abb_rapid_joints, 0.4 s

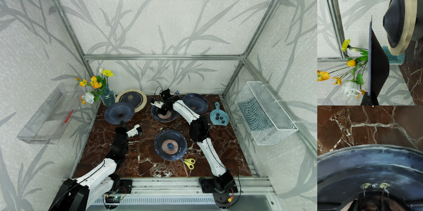R joints 30 152 143 -54 -12 -32, 511 34 55, 28 41 -87, 89 -44 9, 30. L joints -22 56 13 39 -36 88, 316 271 195, 98 20 -6, -6 0 -100, 2. Camera -116 47 890, 64 0 -77, 0 -100 0
T_ROB_R: MoveAbsJ [30.5,151.9,143.2,-53.9,-12.2,-32.0], vmax, fine, tool0;
T_ROB_R: g_MoveTo 29.6;
T_ROB_L: MoveAbsJ [-21.7,55.9,13.1,39.0,-35.6,88.4], vmax, fine, tool0;
T_ROB_L: g_MoveTo 2.0;

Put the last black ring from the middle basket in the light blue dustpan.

T_ROB_R: MoveAbsJ [30.6,151.8,142.7,-53.9,-11.9,-31.6], vmax, fine, tool0;
T_ROB_R: g_MoveTo 16.1;
T_ROB_L: g_MoveTo 0.1;
